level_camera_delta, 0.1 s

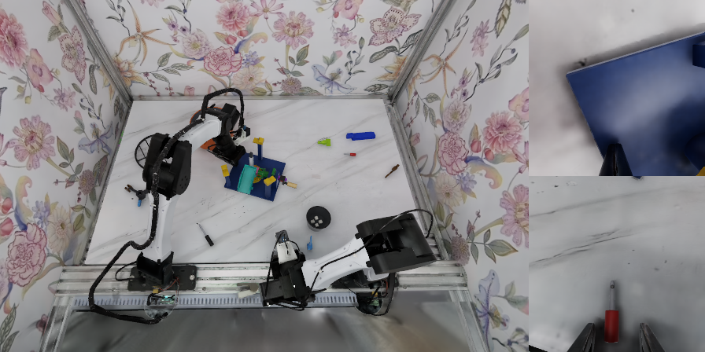R 58 886 231, -19 70 69, 96 -1 27, 35. L -104 880 561, 21 98 -4, 82 -20 -54, 0. Camera 903, 0 87 50, 100 0 0

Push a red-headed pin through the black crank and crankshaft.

R492502502500499502501 L499530501498501502500
